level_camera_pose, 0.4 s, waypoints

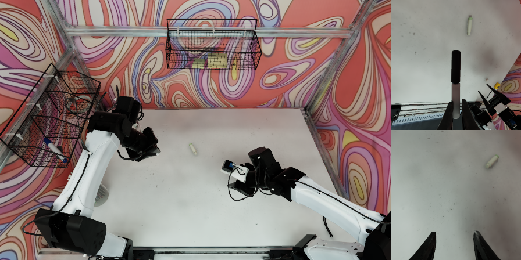R 137 749 366, -56 75 34, 36 -15 92, 45. L -138 621 408, 39 89 22, 78 -45 42, 10. Camera 880, 0 78 63, 100 0 0
R534687341444575534536485592045 L465655352539589522578455542010

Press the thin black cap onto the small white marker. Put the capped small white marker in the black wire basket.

R551691341470588538584505554046 L438641364487589544562473573000
